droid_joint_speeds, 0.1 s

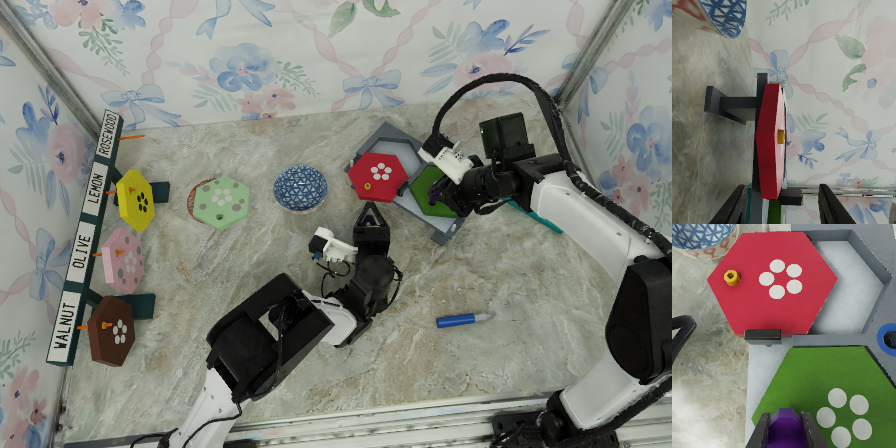R joints 10 102 77 -32 -23 -30, 431 -168 136, 42 46 -78, 72 -69 -2, 19. L joints -52 130 61 66 -47 -91, 412 -36 103, 99 -11 -6, 6 -3 100, 46. Camera 3 52 853, 47 -2 -88, -9 -100 -2

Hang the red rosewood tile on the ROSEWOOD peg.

[0.00, 0.00, 0.00, 0.00, 0.00, 0.00, 1.00, 0.00, 0.14, 0.15, 0.04, -0.05, 0.02, 0.51]
